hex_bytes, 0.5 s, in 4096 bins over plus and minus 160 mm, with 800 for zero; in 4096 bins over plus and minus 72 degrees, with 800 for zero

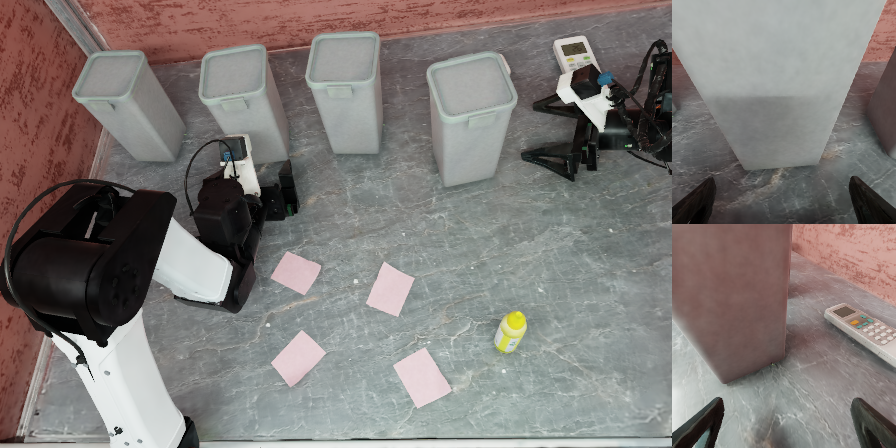R 203 656 488, -90 29 34, 35 0 94, 92. L -234 656 465, 2 30 96, 100 2 -3, 92. Camera 697, -14 87 47, 99 16 0

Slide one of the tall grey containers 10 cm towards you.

7F37F38F18608347EE00080F80480A8078017FD000
